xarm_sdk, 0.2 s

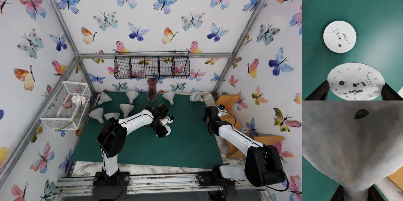R 344 -352 148, 63 -48 -61, -64 -76 -6, 34. L 263 13 110, 6 -28 -96, -87 -49 9, 78. Camera -149 81 885, 66 0 -75, 0 -100 1
right.set_servo_cartesian([344.4, -352.5, 147.9, -174.1, -52.5, -44.9])
right.set_gripper_position(309)
left.set_servo_cartesian([262.9, 13.2, 109.9, 174.8, -15.9, -59.3])
left.set_gripper_position(719)

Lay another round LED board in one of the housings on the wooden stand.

right.set_servo_cartesian([341.1, -319.9, 158.4, -169.9, -59.3, -41.1])
right.set_gripper_position(0)
left.set_servo_cartesian([256.3, 20.1, 147.8, 174.9, -18.1, -64.4])
left.set_gripper_position(654)
